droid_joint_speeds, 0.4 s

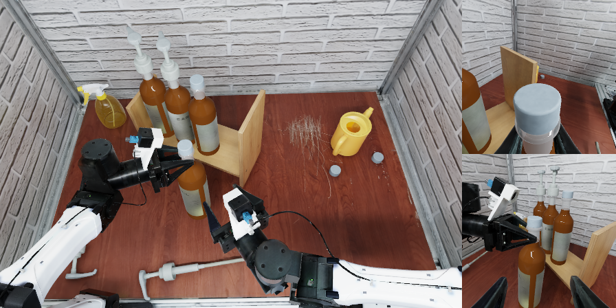R joints 79 65 41 21 47 2, 195 8 312, 86 51 -5, 51 -86 1, 64. L joints -11 74 43 22 60 1, 312 95 283, 32 -94 -8, -94 -33 12, 29. Camera -49 -22 892, 52 2 -86, -2 -100 -3

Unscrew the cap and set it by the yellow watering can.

[0.10, 0.66, 0.99, -1.05, 0.32, 0.63, 0.28, 0.18, 0.19, -0.16, 0.17, 0.48, 0.01, 1.00]
